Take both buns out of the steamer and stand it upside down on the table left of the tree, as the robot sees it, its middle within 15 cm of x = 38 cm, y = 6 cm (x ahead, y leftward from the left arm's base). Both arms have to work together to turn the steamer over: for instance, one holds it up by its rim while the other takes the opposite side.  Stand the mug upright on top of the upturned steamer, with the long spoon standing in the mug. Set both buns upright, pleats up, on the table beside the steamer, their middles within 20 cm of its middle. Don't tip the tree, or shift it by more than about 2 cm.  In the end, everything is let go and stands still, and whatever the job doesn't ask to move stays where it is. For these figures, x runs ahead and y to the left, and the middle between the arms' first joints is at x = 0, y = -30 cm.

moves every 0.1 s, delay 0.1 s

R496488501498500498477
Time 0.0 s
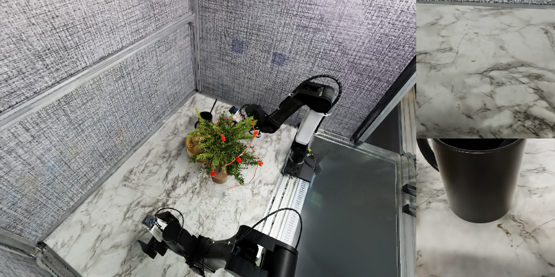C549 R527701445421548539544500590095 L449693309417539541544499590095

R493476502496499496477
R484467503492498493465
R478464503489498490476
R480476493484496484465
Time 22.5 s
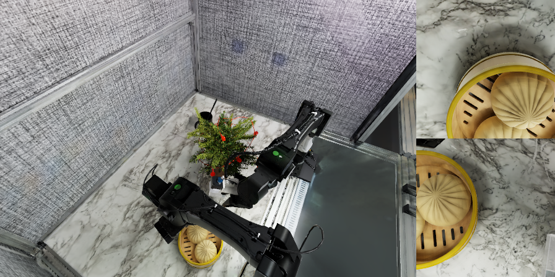C549 R515669325439579502499497600038 L480676306491599507571501570087

R502484494495499504500 L525510501493511493500
R502484493494499504500 L522509500494509493500
R501482493494499504500 L520509498494507494500
R501482493494500504500 L519508497494506494500
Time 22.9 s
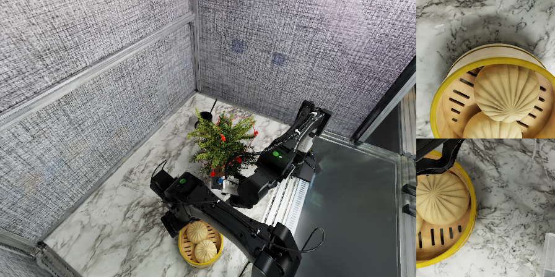C549 R516669325439579503499496600038 L484677309494600505577501563087

R500483495495500504500 L519508497494506494500
R500488496496500503500 L518507497494507494500
R499493498497500502500 L517507496494506494500
R498497499 L515507495495505495500
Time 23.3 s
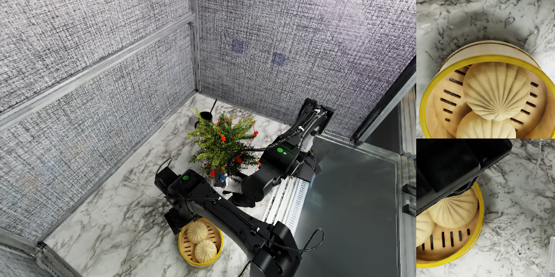C549 R516665324436577499498500600038 L487678311496600504581501559087

R499501499 L512506494495503496500
R500502500 L511505493496502496500
R500502500 L510504492496502496500
R500502500 L510504492496502496500
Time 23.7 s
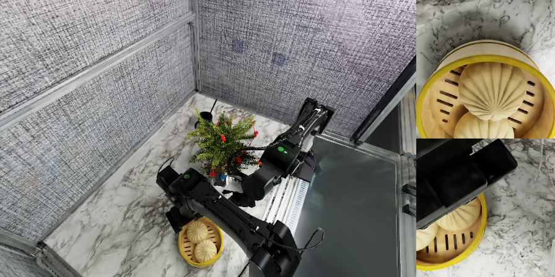C549 R516664323436577498498501600038 L488678312497600504582500557087

R500502500 L510504492496502496500
R500502500 L509504493496501496500
R500502500 L506502496497501498500
R500502500 L503501498
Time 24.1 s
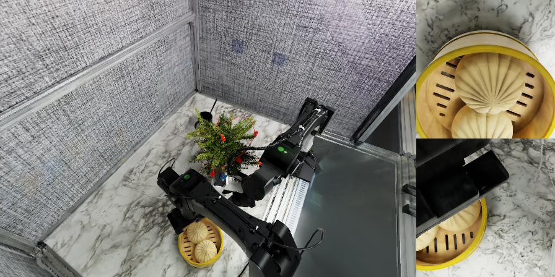C549 R516664323436577498498501600038 L490679310500600501583500556087

R500502500
R500502500
R500502500
R500502500
R500502500
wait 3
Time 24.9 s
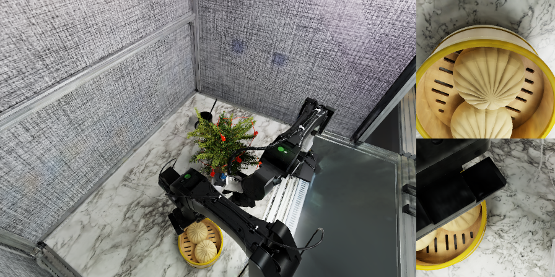C549 R516664323436577498498501600038 L491679310500600500583500556087

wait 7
L502512500501504500500
L504524499501509500500
L505535500501513500500
L502537504503516502500
L498534508505515504500
